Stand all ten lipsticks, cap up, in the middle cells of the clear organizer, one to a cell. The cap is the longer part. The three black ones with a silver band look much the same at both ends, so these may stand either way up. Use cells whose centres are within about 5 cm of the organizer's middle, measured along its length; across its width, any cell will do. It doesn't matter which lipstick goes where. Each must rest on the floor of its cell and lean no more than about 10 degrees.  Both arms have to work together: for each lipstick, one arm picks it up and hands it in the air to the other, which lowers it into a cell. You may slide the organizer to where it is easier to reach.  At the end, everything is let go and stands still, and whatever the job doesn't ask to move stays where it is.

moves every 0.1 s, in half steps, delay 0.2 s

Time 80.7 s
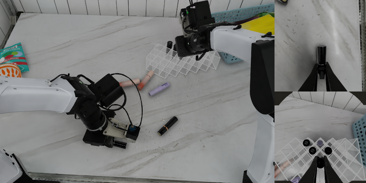C555 R541664407487579560598500521019 L479681328524597492474499403019

R500500500500500500514
R500500500500500500513
R500500500500500500509
hold
hold
hold
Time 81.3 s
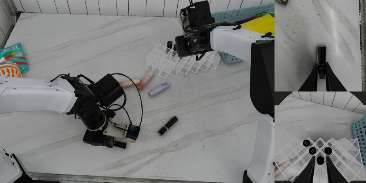C555 R541664408487579560598500521031 L479681328524597492474499403019

R500496500 L500494502502498498490
R500490500502500500500 L502488504504498496490
R498474502504500502500 L506474506507500491490
R500462502508500501500 L511460509511500487490
R499434492508500505500 L513438511509498483490
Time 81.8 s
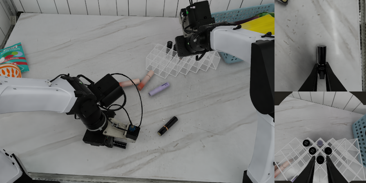C555 R541664408487579560598500521031 L479680328525597493474500403019

R497408480509500509500 L513422511507496484490
R474392440514502525513 L526414530498488468490
R451386403517504539513 L542406553489482455490
R427406373514504555508 L557412574484476437490
R411424372513502567500 L570416582483478427490
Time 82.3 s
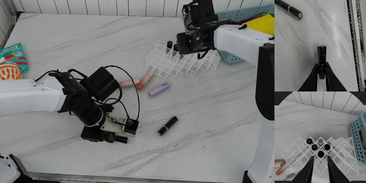C555 R539655400484576563598505520043 L481671331537593495479503402019

R410438380509502576500 L580426581485484421490
R410444382505502580500 L586428584486488417490
R413440394503500576500 L586426586493494422490
R417436401503498570500 L582422585497498428490
R429436423504500558500 L571424575502500442490
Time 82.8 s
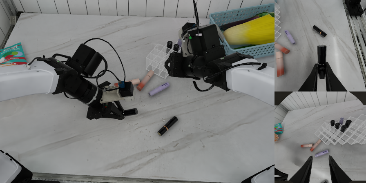C555 R523650372457565563590540519044 L491664345571570493495495400019

R441444434501500548500 L563426570507500449490
R459452457502502534500 L548432557507502461490
R476458472502502526500 L537442546508502471490
R489464487503502518500 L524452534507502480490
R498470494505502512500 L516462525507500485490
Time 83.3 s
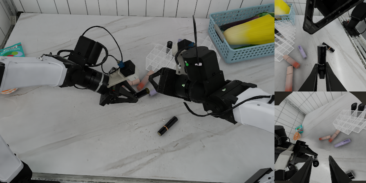C555 R511644358441553561576562519044 L500657355586551492494495400019

R500474498507502508500 L511468521507500489490
R500474498507502508500 L509472519505500492490
R500474500506500506500 L509472519505500492490
R500474500506500506500 L509472519505500492490
R500476502506500506500 L507478518506498494490
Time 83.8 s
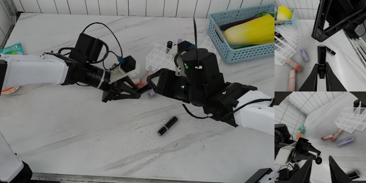C555 R511644357441552561575564518044 L501656356587549492493495400019

R500484502504500504500 L505486510504500496490
R500492502 L502494504
hold
hold
hold
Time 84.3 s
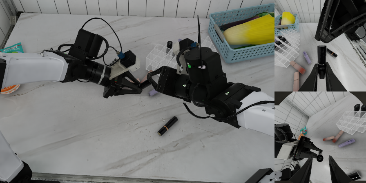C555 R511641357440549563574565520044 L502653358589546493494498400019

hold
R492504499
R484510499
R478520501
R474530502
R476538504
R482536503
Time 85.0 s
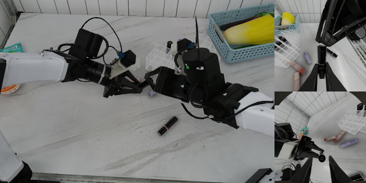C555 R508641357438548562573565522044 L502653358589546493494498400019

R486528505
R490522505
R496518504
R498518502
R500518502
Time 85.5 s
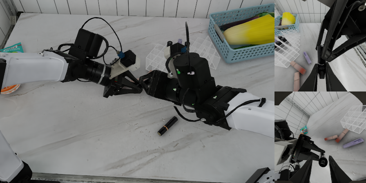C555 R505644357438548563572566522044 L502653358589546493494498400019

R500520500
R500520500
R502520500
R502518498498502496467
R502512500500502496467
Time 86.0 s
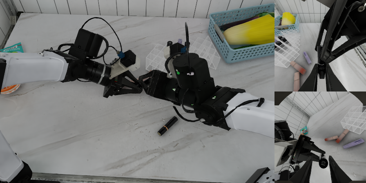C555 R505645358439548563573565521044 L502653358589546493494498400019

R500504500500502498482
R498500500500500500493
R498500500500500500493
R498500500500498500493
L500500500500498500525
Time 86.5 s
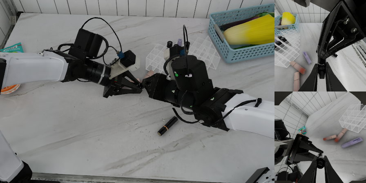C555 R505647358440549563574565520020 L502653358589546493493498400019

L500500500500500500525
L500500500500500500518
R500496500
R500494498
R500494500
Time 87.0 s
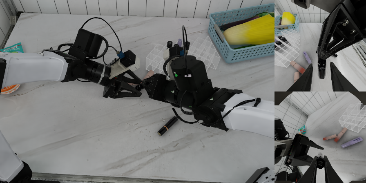C555 R505647358440550563574564520020 L502653358588546493494497400043

R500496500 L476488500
R500496500 L452476499500498502500
R516480503502500498490 L420466471489488515500
R531466508 L402452438482482527500
R551458547505504482490 L431470400473472542500
R566450590508506467490 L458512379464462557500
R568458624508504447490 L515562397458446567500
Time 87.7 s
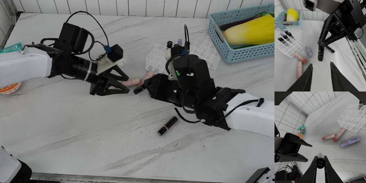C555 R509646359442551563576562519020 L490644355585552500504494400043

R567488634503502432490 L555588430461434571500
R569516630493498420490 L579592477476418566500
R573526625488496415490 L589582512492406561500
R576530611485496423490 L588564532509408545500
R573532597483496431490 L587550538520414531500
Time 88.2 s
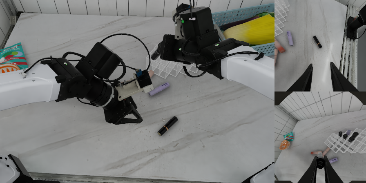C555 R520637389464563568593532519020 L504657334557582504533481408043

R560548562482496447490 L565544538523428520500
R547560537483496459490 L553538537523442512500
R533562510486498473490 L528528534520458505500
R520550501491500483490 L512520529518470501500
R512526501495502490490 L502508526514480499500
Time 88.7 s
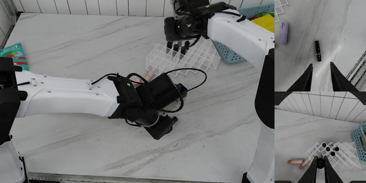C555 R529644404482576563598505522020 L520668335537589526564495423043

R512518501498502494490 L499504520512488499500
R510518501496502494490 L495506516508492501500
R510518501496504496490 L495506512508494501500
R510518501496504496490 L493506513508494501500
R510518501496504496490 L493506511508494503500
